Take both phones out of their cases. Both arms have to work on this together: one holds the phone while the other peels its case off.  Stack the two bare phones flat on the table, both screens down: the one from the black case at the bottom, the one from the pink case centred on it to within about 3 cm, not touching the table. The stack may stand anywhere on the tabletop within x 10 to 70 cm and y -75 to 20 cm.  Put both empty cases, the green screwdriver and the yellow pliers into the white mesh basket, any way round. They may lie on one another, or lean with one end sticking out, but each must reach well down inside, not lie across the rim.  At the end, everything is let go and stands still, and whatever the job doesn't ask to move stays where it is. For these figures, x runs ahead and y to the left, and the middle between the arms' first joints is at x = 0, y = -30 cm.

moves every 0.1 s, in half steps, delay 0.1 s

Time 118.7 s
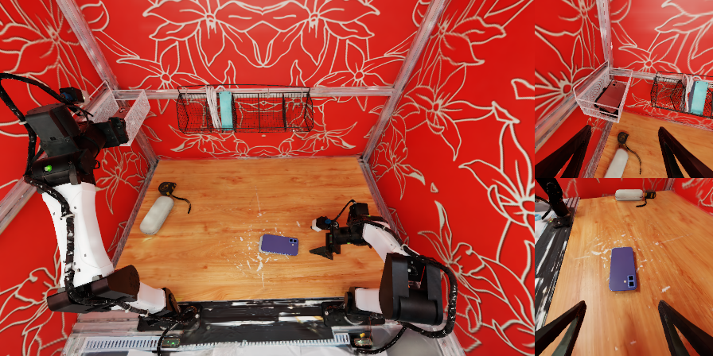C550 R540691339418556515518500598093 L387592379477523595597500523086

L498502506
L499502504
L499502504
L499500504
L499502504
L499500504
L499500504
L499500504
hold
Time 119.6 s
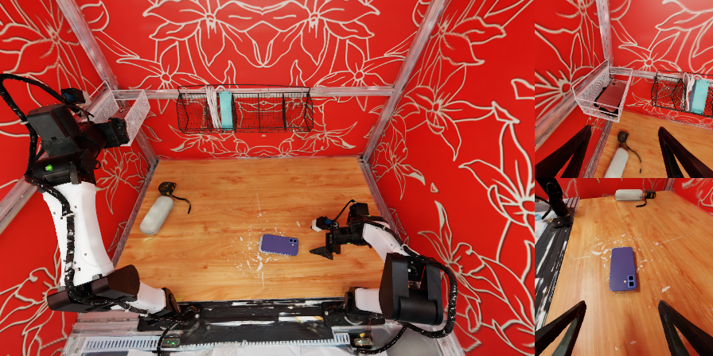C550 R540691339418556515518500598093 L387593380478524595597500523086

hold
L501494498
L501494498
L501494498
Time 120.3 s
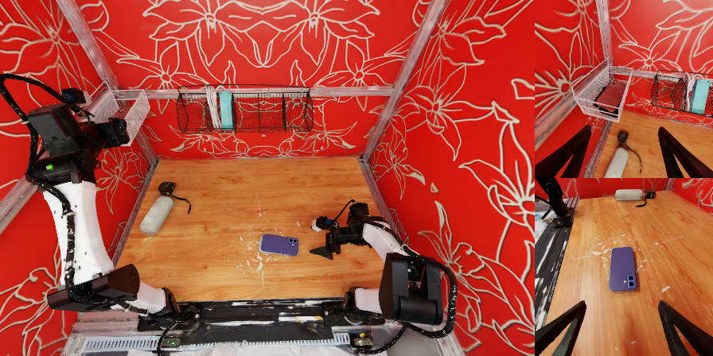C550 R540691339418556515518500598093 L387593380478524594597500523086

done
